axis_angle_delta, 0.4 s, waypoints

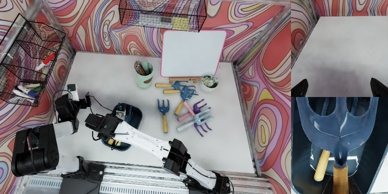R 191 142 105, 21 -3 -98, -9 -100 1, 21. L 382 402 86, 89 13 -43, 12 -99 -6, 92. Camera 35 18 857, 42 2 -90, 9 -100 2

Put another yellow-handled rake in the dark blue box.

right position: 0.4 0.8 -5.8; rotation: 0.96 -0.29 0.00 2.7; gripper: 0.0
